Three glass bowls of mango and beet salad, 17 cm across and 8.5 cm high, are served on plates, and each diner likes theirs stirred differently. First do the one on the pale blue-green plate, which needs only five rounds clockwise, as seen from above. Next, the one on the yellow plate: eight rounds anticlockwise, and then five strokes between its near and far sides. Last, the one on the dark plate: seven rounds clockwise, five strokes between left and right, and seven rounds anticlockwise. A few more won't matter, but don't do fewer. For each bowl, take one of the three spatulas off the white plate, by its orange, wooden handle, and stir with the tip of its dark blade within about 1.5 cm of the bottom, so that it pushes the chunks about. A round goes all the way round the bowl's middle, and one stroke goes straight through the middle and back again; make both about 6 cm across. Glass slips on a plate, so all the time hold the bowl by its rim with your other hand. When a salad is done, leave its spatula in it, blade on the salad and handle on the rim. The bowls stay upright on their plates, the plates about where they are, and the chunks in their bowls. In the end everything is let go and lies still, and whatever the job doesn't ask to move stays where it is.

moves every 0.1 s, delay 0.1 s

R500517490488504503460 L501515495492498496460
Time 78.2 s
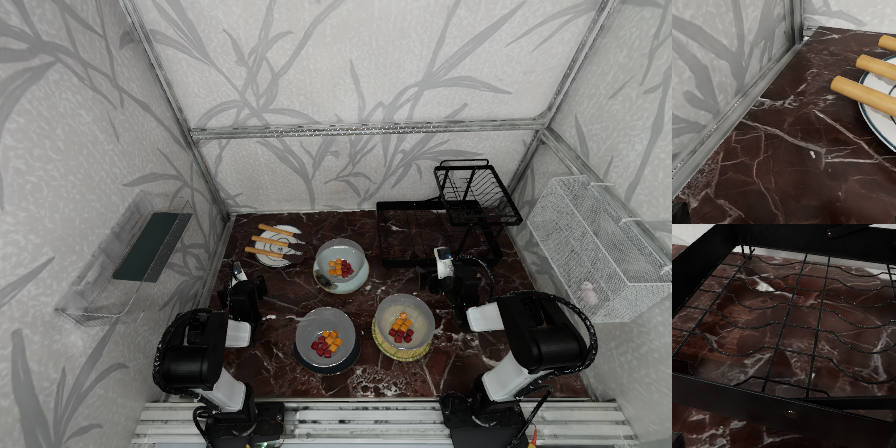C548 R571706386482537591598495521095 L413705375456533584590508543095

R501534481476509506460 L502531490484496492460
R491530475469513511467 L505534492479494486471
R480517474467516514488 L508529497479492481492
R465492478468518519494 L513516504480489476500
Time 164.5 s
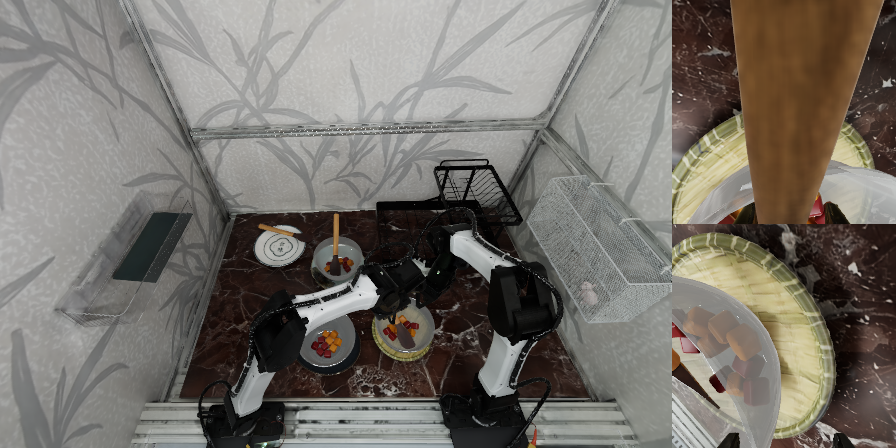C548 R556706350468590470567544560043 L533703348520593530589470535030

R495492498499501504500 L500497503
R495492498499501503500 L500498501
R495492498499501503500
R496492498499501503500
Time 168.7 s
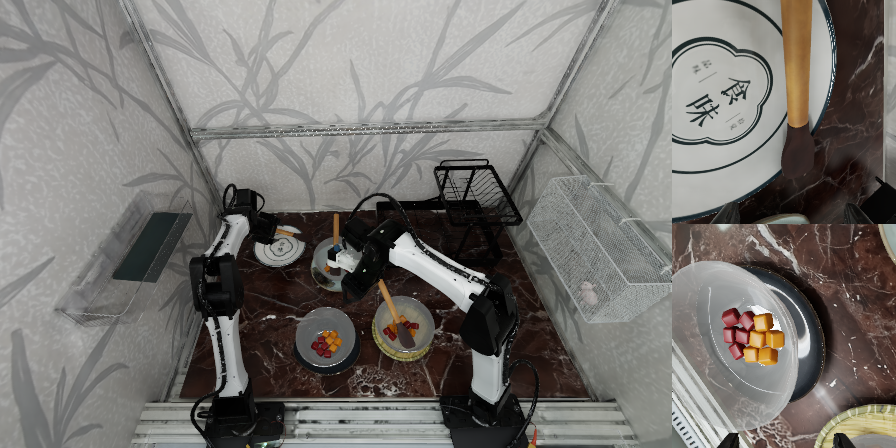C548 R502684345463592486559535573043 L438701422535581547530443576047

R492509507 L489512518502498496500
R495505505 L496509513502499497500
R497501503 L499509510501499497500
R499499502 L498510509
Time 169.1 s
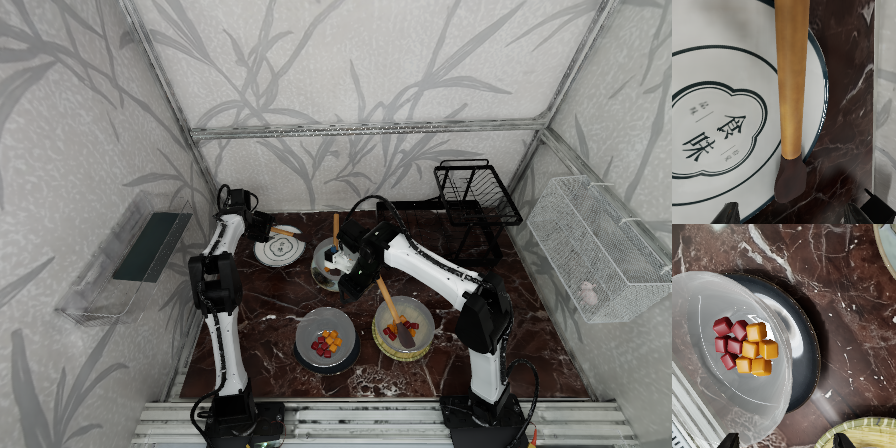C548 R500686347464592488559533574043 L436702425535580548529442576047

L498510509
L498510509
L498510508
L498507505
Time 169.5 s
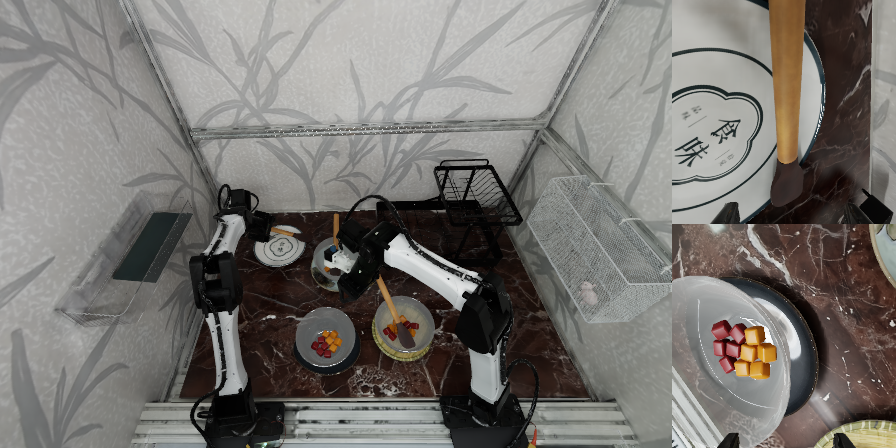C548 R500686347464592489559532574043 L436703426536579549527441576047

L498502503
L499498502
L499497501
hold
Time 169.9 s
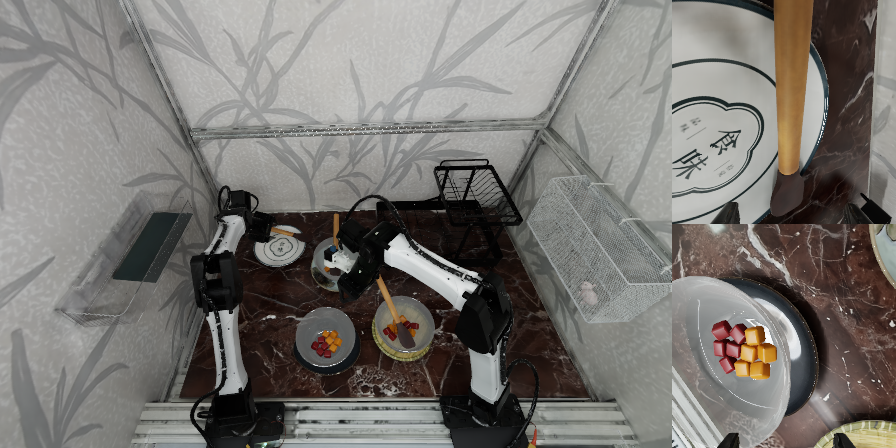C548 R500686347464592489559532574043 L436704427537579549526440576047

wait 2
R499505498498499499500 L499504503
R499510496497498498500 L498508506499499501500
R496522494495497495500 L499516514
R494531491493496493500 L500525518498498502500
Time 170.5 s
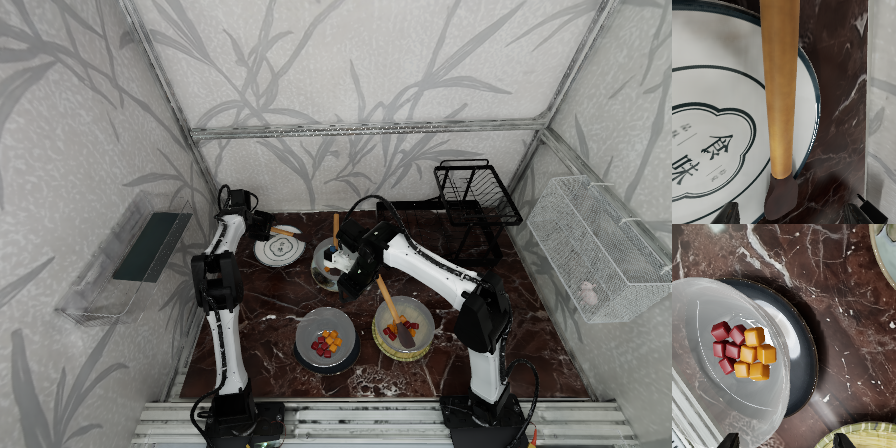C548 R499687347464593488559532574043 L436704429537578550526439575047

R493539489491495492500 L503532519498499502493
R493541488491495491500 L506534517497499502493
R495535489493496493500 L509530514498500502495
R495527490494496494500 L511524513
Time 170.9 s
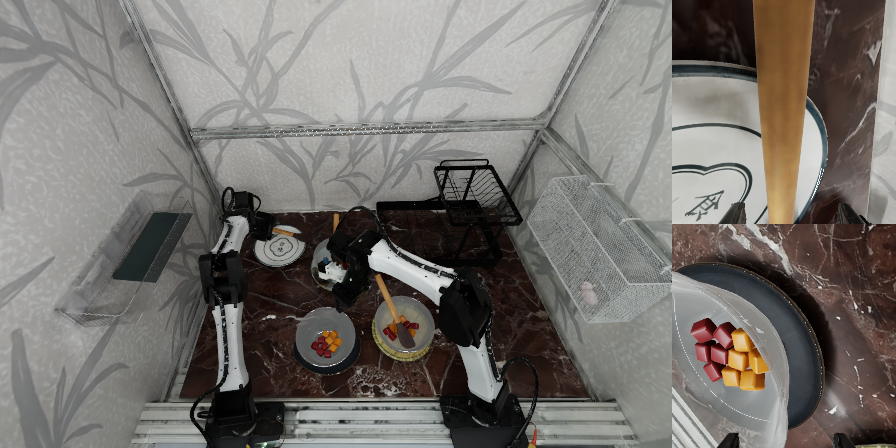C548 R496701345474594478559534573043 L435714436536579550525440576041

R497518492496497496500 L513519509499502502500
R499513494497498497500 L513515509
R501508495498498498500 L510513505499501502494
R502505496 L508512501498501502494
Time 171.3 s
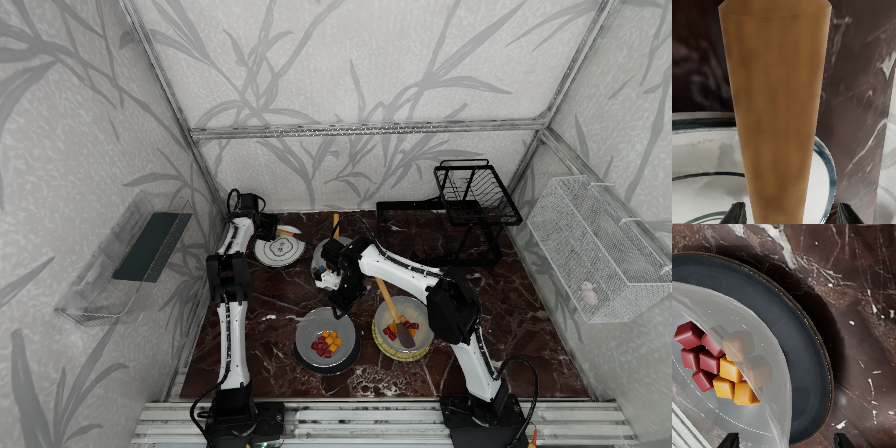C548 R495704343477594476559534573043 L437718439536578550526440575040

R502505497498499499491 L506509499498501502490
R502505497498499499491 L506507499498501502493
R502504497498499499494 L506507497
R502504497 L506506497
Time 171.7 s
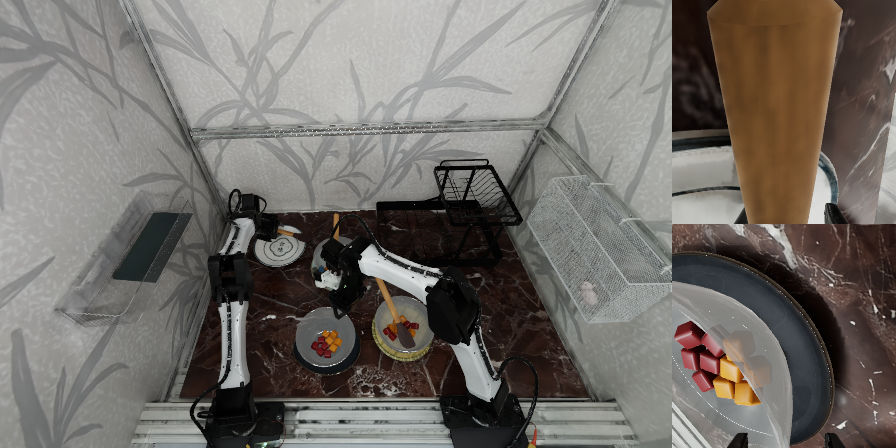C548 R495705343477594475559534574035 L437719440536578550526440575029

R502504497 L506506497
R502503497 L506506497
R502502497499499499494 L504505497499500501495
R502501497499500499494 L501504498499500501495
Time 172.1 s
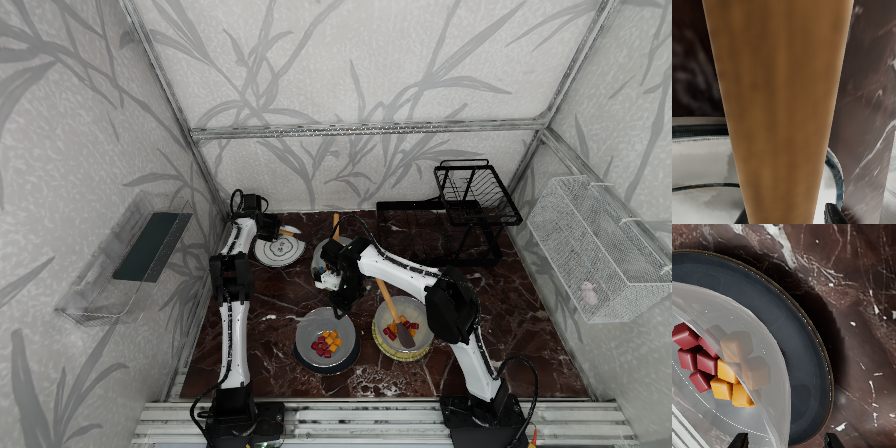C548 R495705343477594475558534574032 L439720439536580549527441576027

R502501497 L498503499
R501501498 L498501499
R501501498 L498501499
R501501498 L498501499
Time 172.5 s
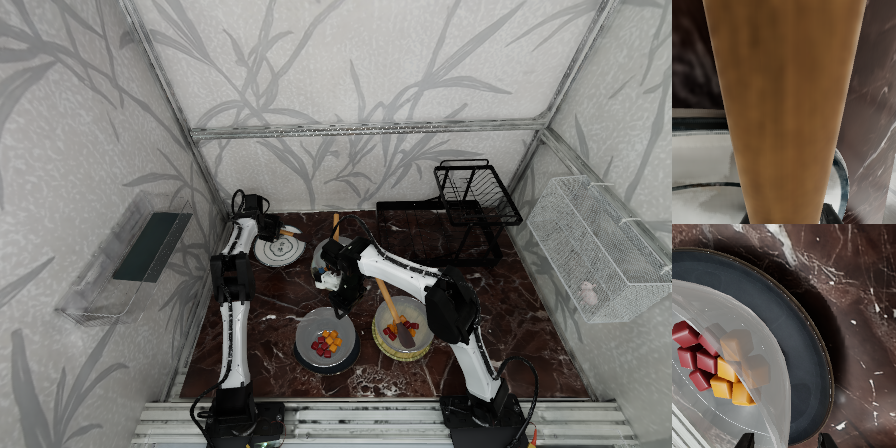C548 R495705343478594475558534574029 L439720439536580549528441576025

R500501499499500500477 L498501499500500501476
R500501499499500500477 L498501499500500501476
R500501499499500500489 L499501499500500500484
L500501499500500500484
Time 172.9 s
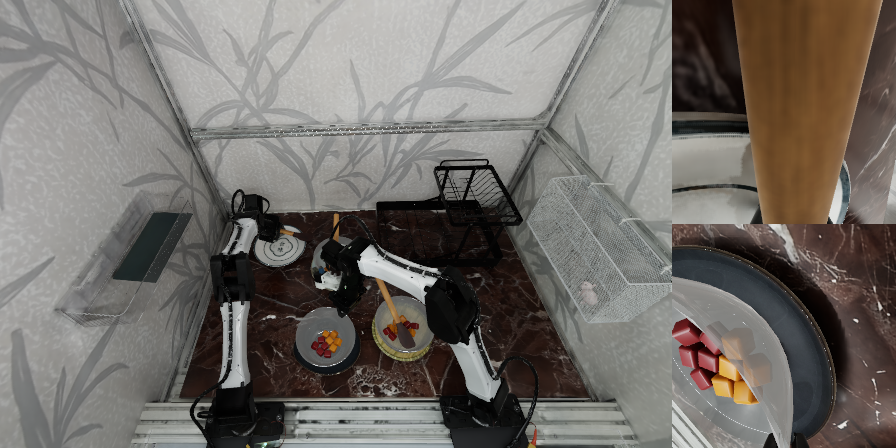C548 R495705342478594474558534574006 L439720439535580549528441576017

L500501499500500500484
L500501498
R501501500500500500506 L500500497
L499500497
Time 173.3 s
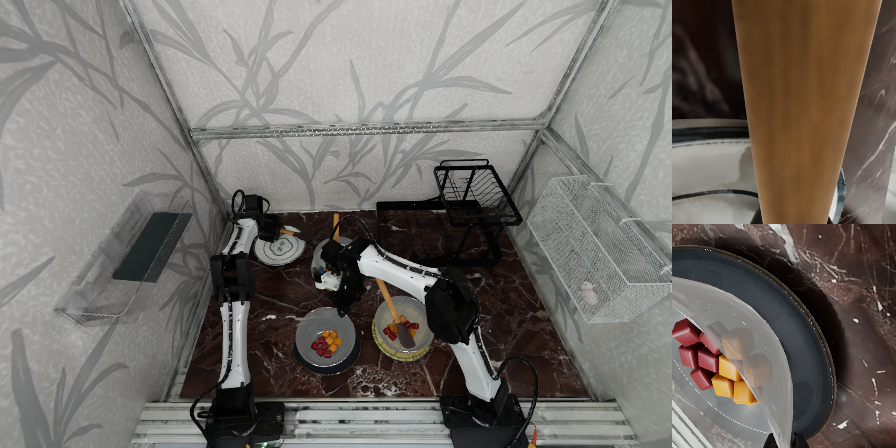C548 R495705342478594474558534574006 L439721440536579550528440575017

L499500497
L500500497
L500501497
L500500497
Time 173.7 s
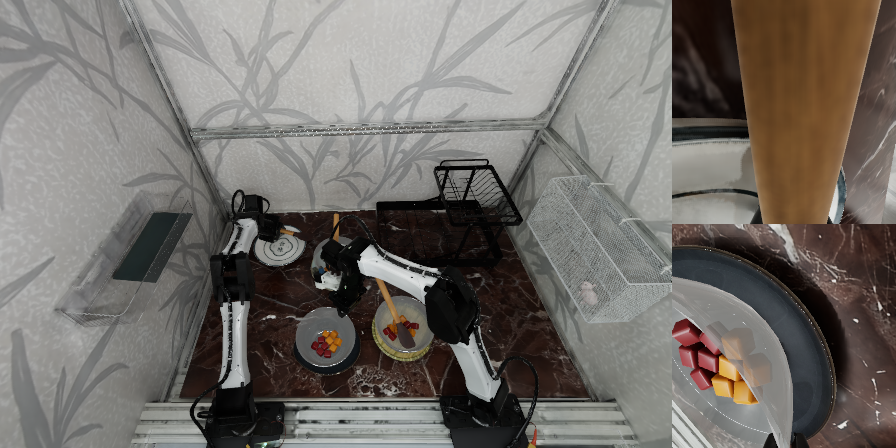C548 R495705342478594474558534574006 L439720440536579550528440575017

L499500498
hold
L496493501502500503490
L493487503504500505490
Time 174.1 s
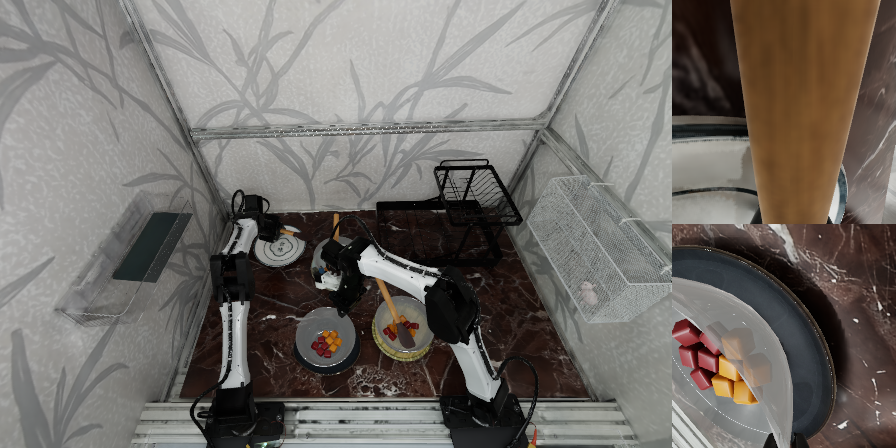C548 R495705342477594474558534574006 L439720439536579550528440575017

L488468503510500512490
L484450504517501518490
L483429492523502527490
L484411487530503534490
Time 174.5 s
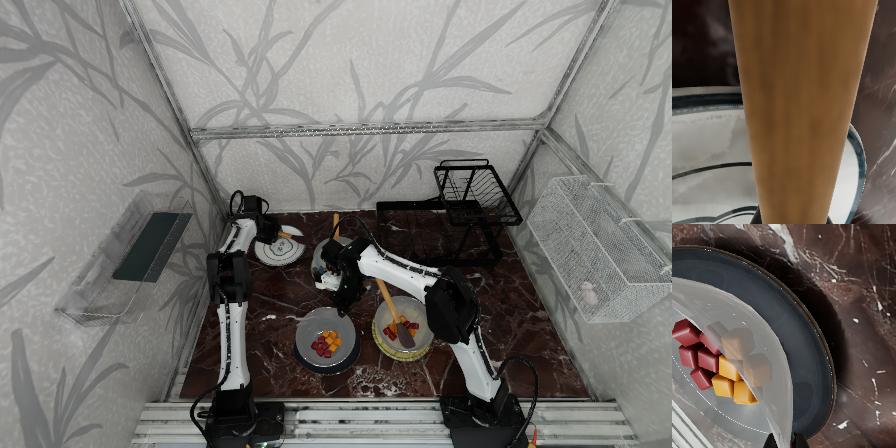C548 R495705342477594474558534574006 L435717433526583550535444575017

L491404472533505540490
L499399467536507543490
L505403459537508544490
L508409455536507544490
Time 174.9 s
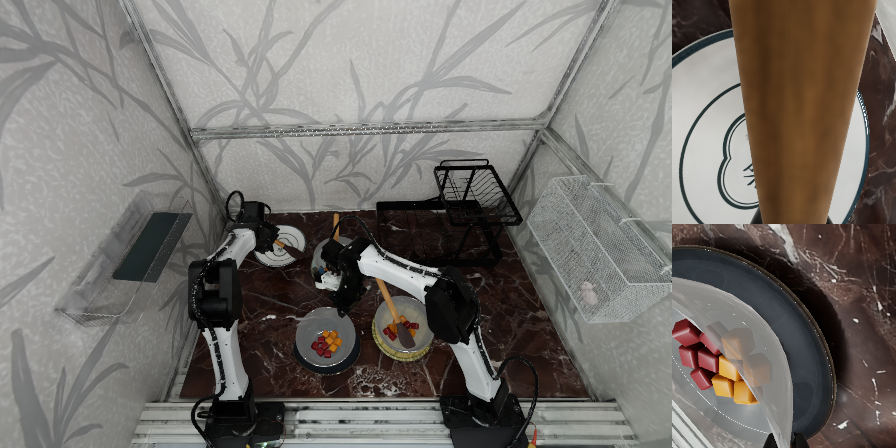C548 R495705342477594474558534574006 L435700412499578562563453561017

L510416452534505543490
L513419451533504542490
L517421450533504539490
L520423448533503537490
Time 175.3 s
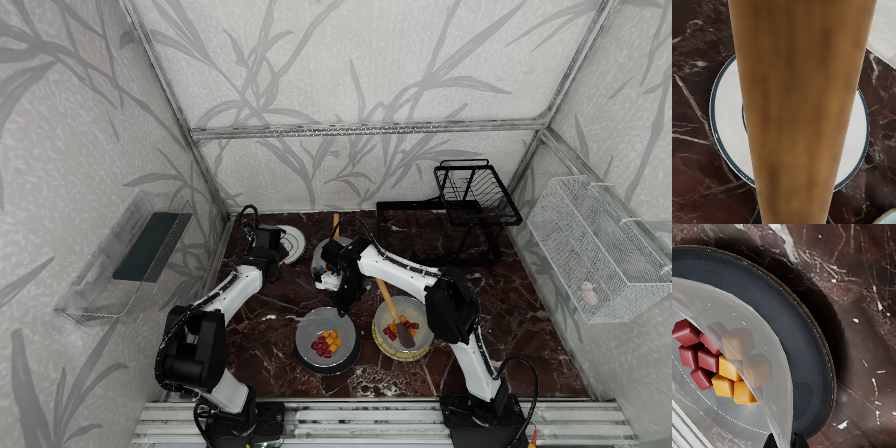C548 R495705342477594474558534574006 L442687388478559578587475543017

L523425446532503533490
L526427444532503529490
L529431443531503523490
L530435441529504518490
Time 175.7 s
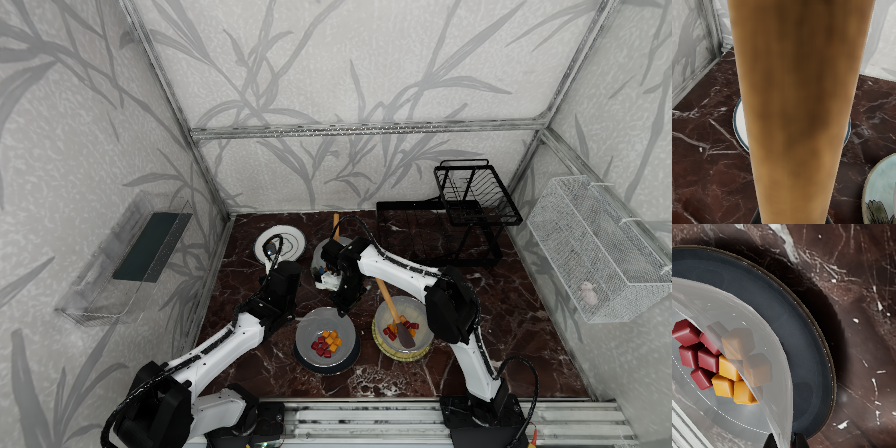C548 R495705342477594474558534574006 L453674366475531592596501526017

L534442440526506510490
L536449439523508504490
L540460438519512498490
L543470438514515494490
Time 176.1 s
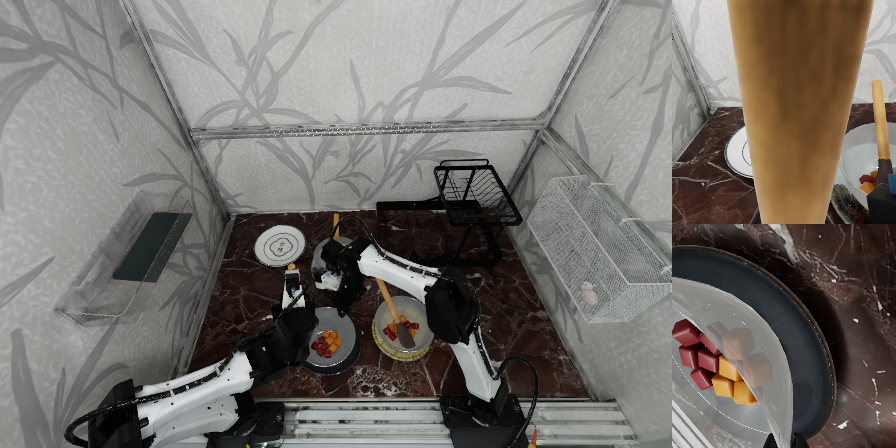C548 R495705342477594474558534574006 L469665345491508599599513508017

L542484438509519491490
L541494440505522489490
L532511449502521490490
L526521458499519491490
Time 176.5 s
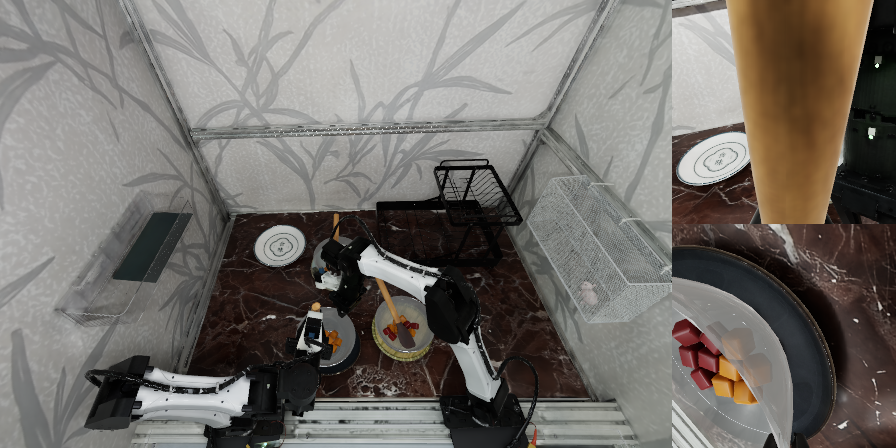C548 R495705342477594474558534574006 L482666326515502599597517485017

L516526472498513493490
L511526482497509492490
L507518490497505491490
L507510493497503490490
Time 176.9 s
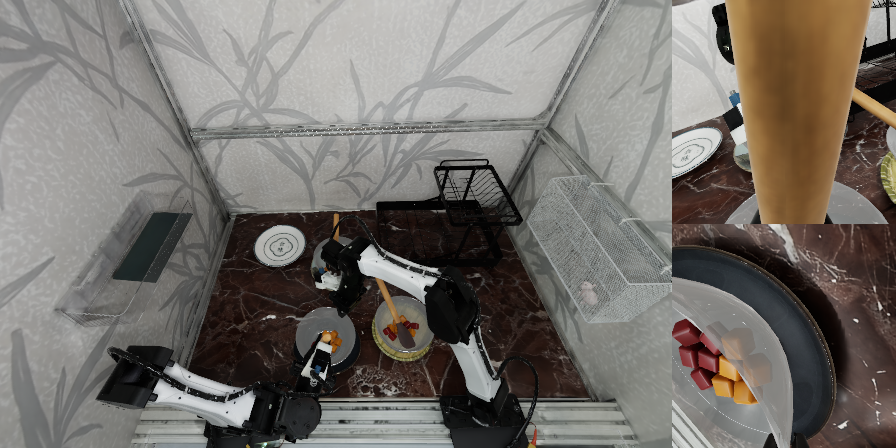C548 R495705342477594474558535574006 L486679316529503596593524471017

L507497495497502487490
L507491497497502486490
L506489498497501486490
L506488498497501487490
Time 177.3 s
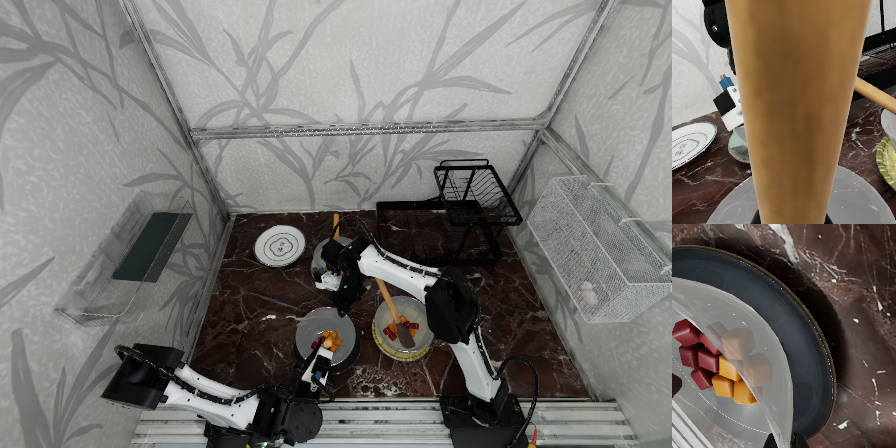C548 R495705342477594474558535573006 L486683316531504595592524469017

L507488498497501489490
L507489498497501490490
L507489498497501490490
L506489498498501492490
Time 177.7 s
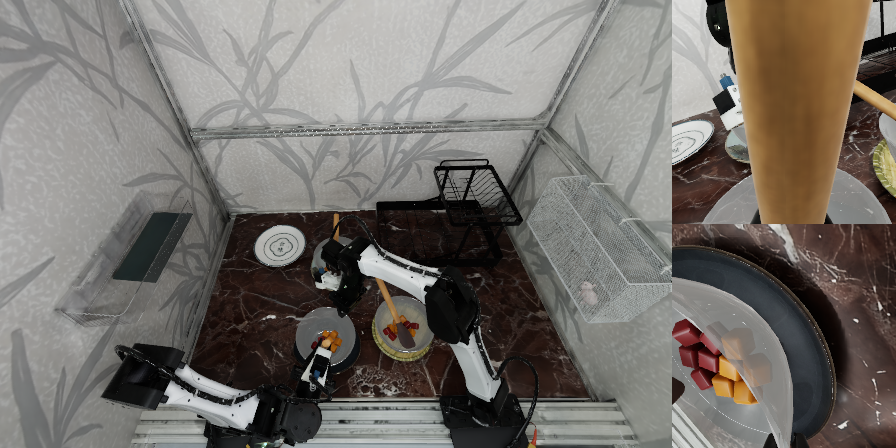C548 R495705342477594474558535573006 L487682315531503595593519469017

L505492498499501494490
L503496499499501497490
L502498500
hold
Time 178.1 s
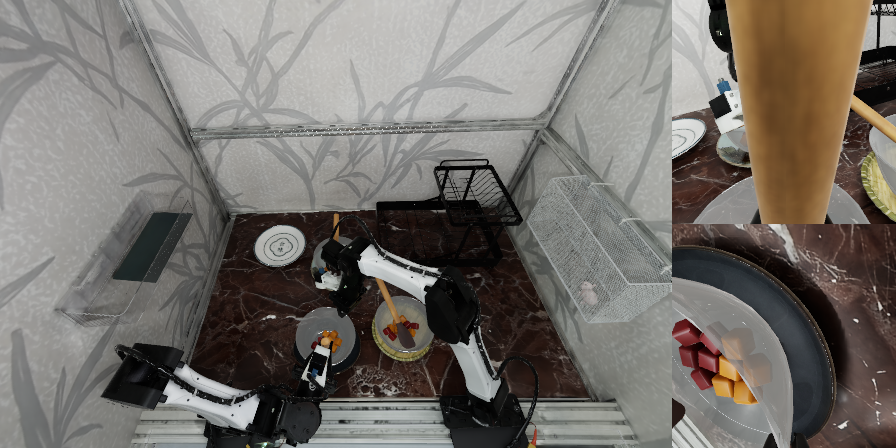C548 R495705342477594474558535573006 L488679315531503595594513469017

hold
hold
hold
hold
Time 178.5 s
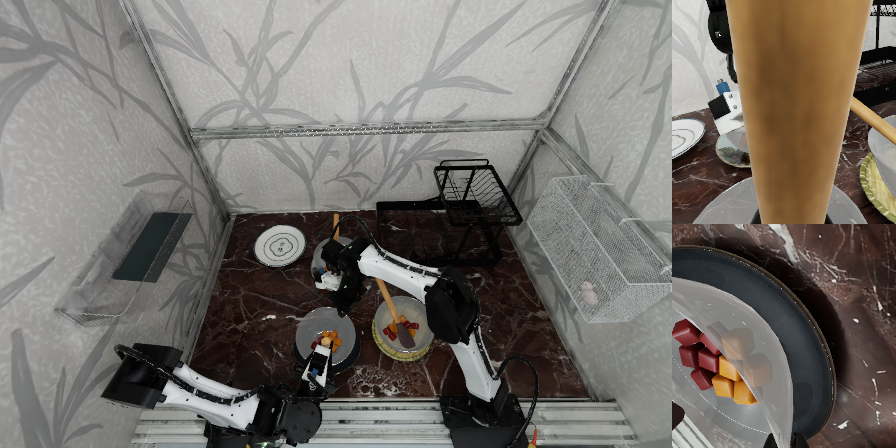C548 R495705342477594474558535573006 L488680315532503595594514468017

hold
hold
hold
hold
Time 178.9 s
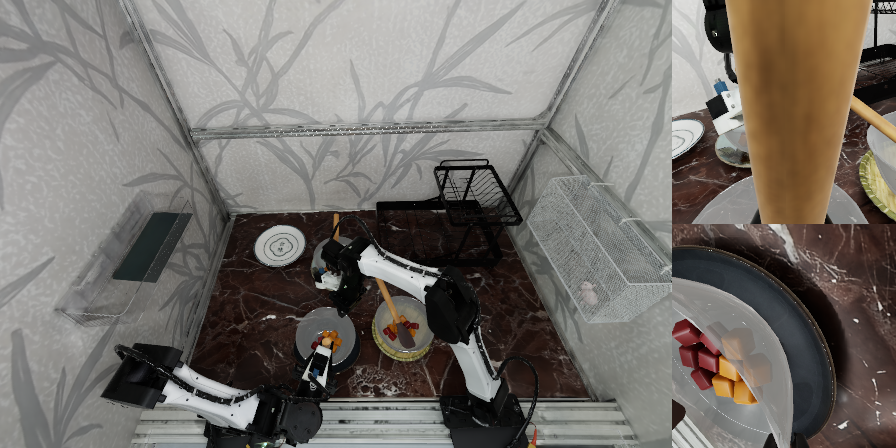C548 R495705342477594474558535573006 L488680315532503595594514468017

L507502503496497489490
L515505506493494478490
L513512505494494484490
L505517504497496493490
L497515504498497497490
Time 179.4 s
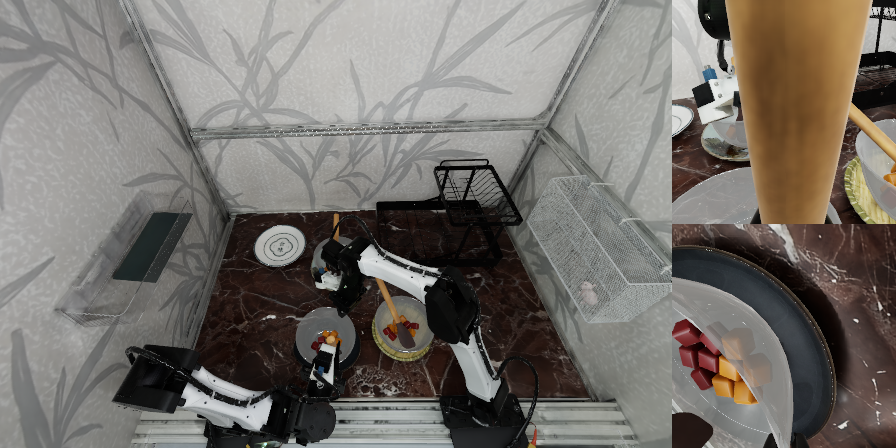C548 R495705342477594474558535573006 L492683316529505596596502471017

L495514505499497499490
L493515505501498505490
L492513503502499510490
L487511504504499514490
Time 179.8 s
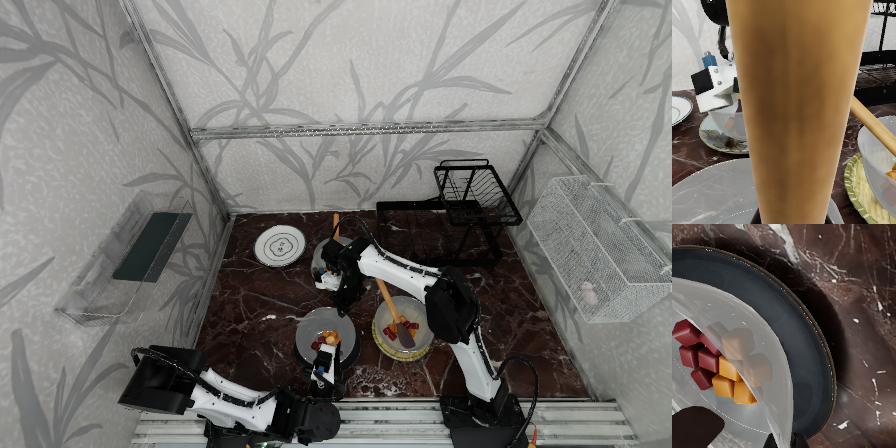C548 R495705342477594474558535573006 L492685316528505596596502472017

L483510504505499518490
L477509512505495518490
L474506518504492516490
L474505531501483507490
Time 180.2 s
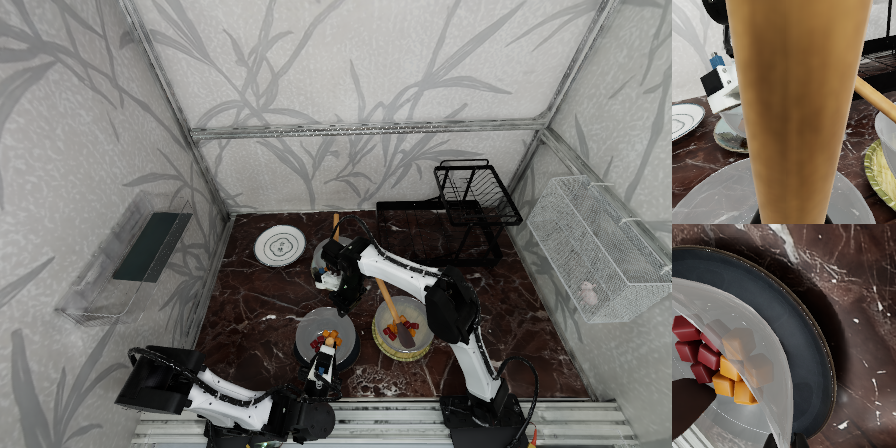C548 R495705342477594474558535573006 L487687319525505597596515475017

L474506539499477498490
L481505542499475488490
L488503538499477479490
L498501526501484474490
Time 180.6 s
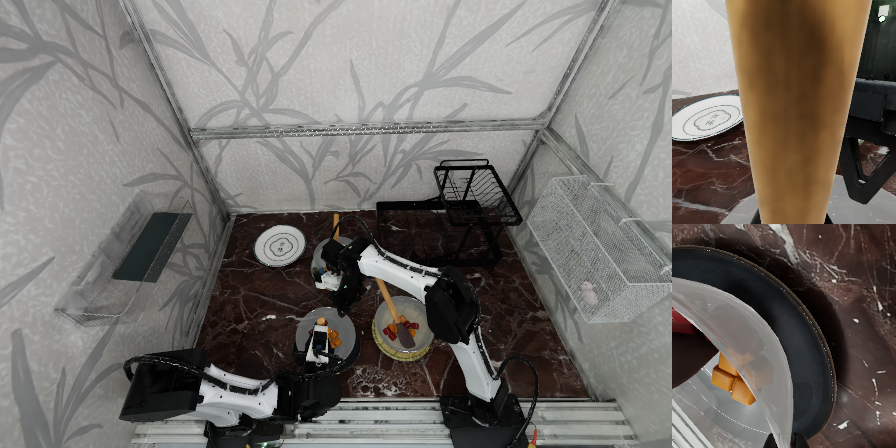C548 R495705342477594474558535573006 L482688332501506600600509499017

L504498516502490472490
L511499500502498479490
L514498490501504484490
L516498479501510496490
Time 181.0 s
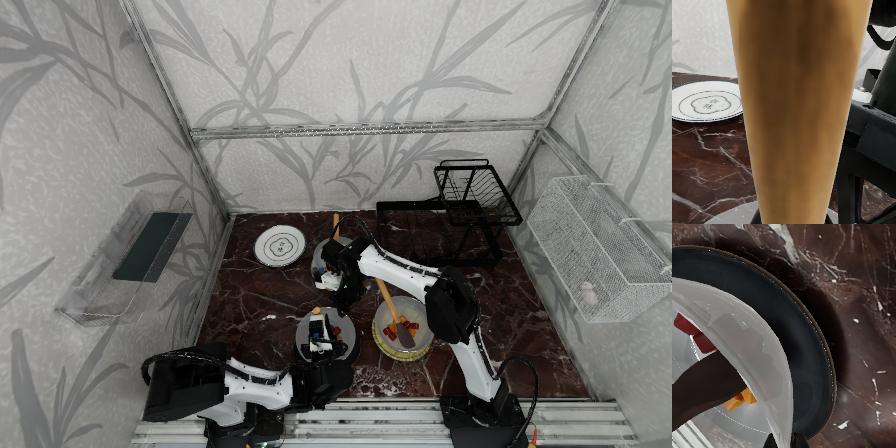C548 R495705342477594474558535573006 L484688335496506600599489505017

L516501470501514506490
L510502466502517517490
L502504465504517525490
L493505472506515530490
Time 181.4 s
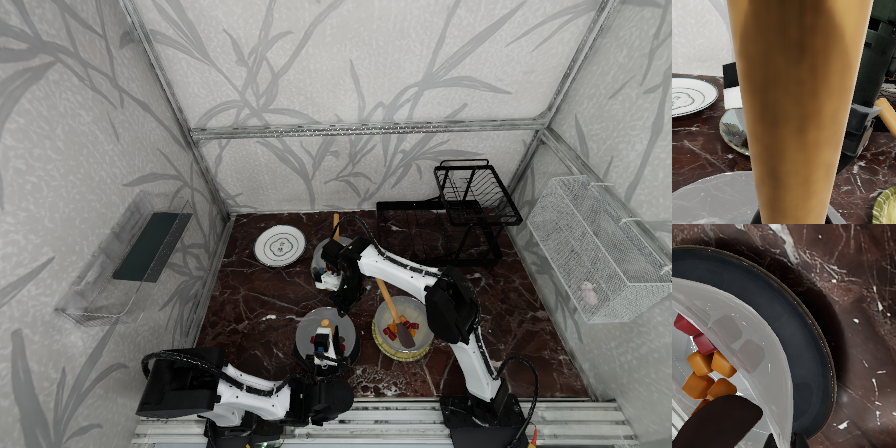C548 R495705342477594474558535573006 L491687323516506599599494485017

L487506478507513532490
L481505495506505526490
L477505507504498520490
L476508525502487509490
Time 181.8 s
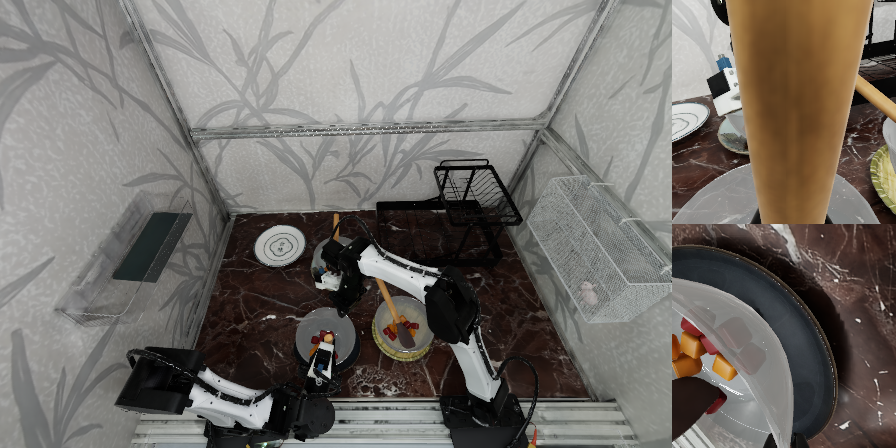C548 R495705342477594473558535573006 L488686319525505597596512475017

L474510538499478500490
L479509542498475489490
L486505539499476480490
L497502526500484476490
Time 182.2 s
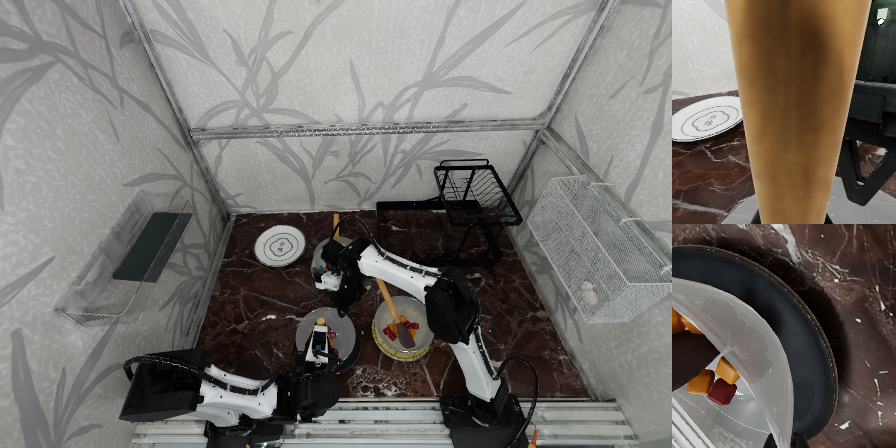C548 R495705342477594473558535573006 L482687330504506600599510495017

L503501516501490474490
L509499500501498479490
L514500491501503485490
L516502479501509497490
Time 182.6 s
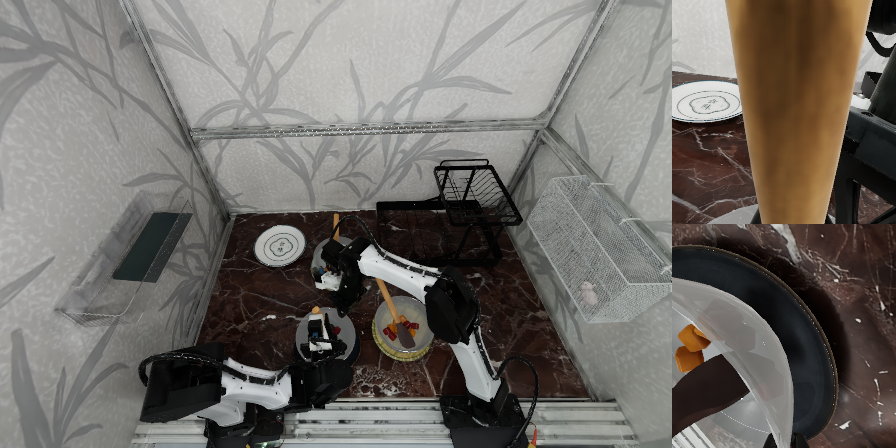C548 R495705342477594473558535573006 L485686334497506600599485504017

L516504471501514508490
L510505466502516518490
L502506466504517527490
L493506471506516531490
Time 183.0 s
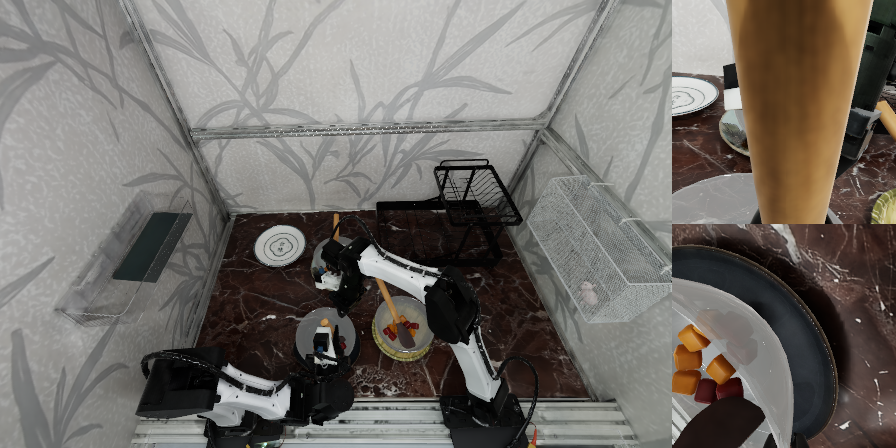C548 R495705342477594473558535573006 L491686324515506599599492485017

L486508478507513534490
L479508494506505528490
L476507507505498523490
L475509525502487511490
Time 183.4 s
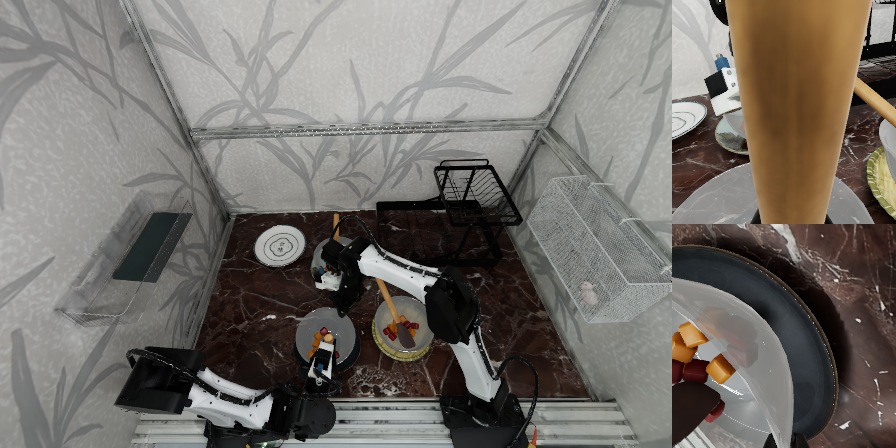C548 R495705342477594473558535573006 L488685319525505597596512475017

L474510538500478502490
L479510542499475490490
L486506539499476481490
L495503527500483476490
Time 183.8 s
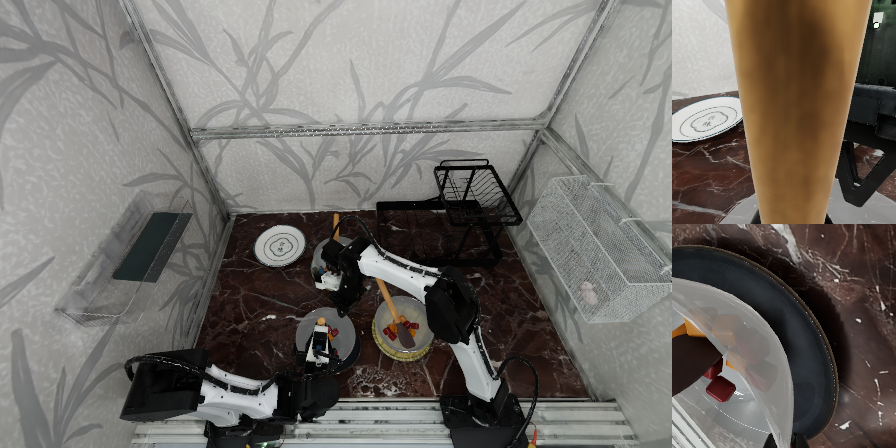C548 R495705342477594473558535573006 L482688330504506600599511495017

L503498517501489472490
L510499501501498479490
L512502491501503486490
L514504479500510499490
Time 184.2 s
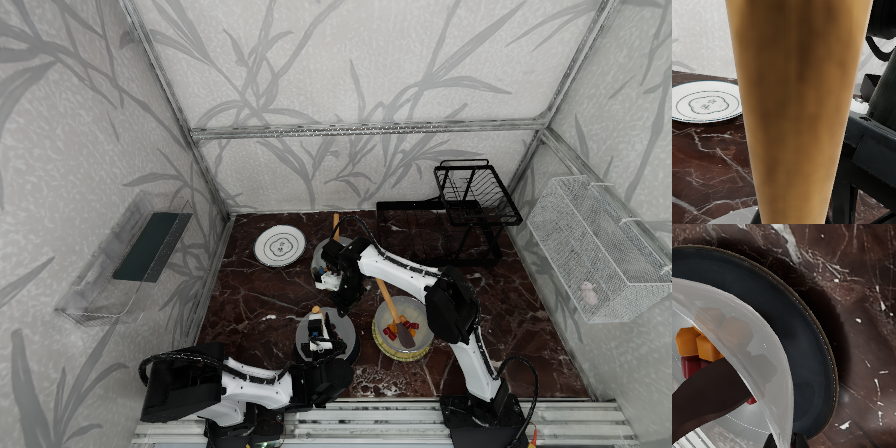C548 R495705342477594473558535573006 L484686335496506600599484504017

L516504470501514508490
L511505466502517518490
L503506465504518526490
L493505471506515530490
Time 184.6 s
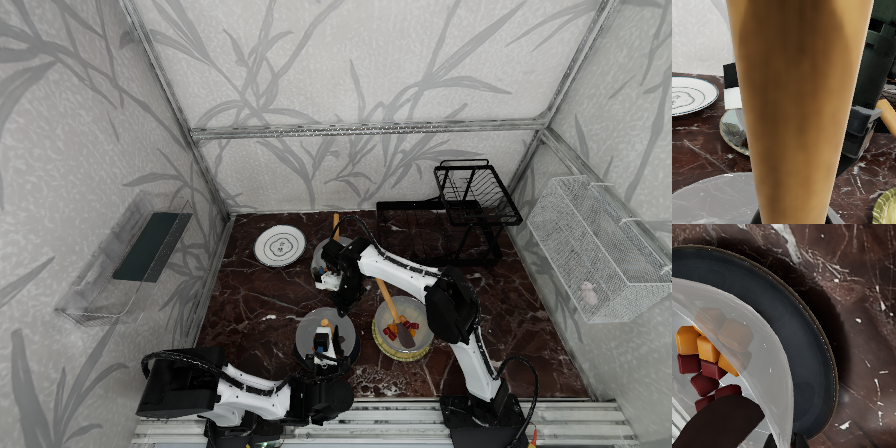C548 R495705342477594473558535573006 L491687324515506599599494485017

L488504477507513532490
L481504493506505526490
L476506506505498522490
L475509524502487511490
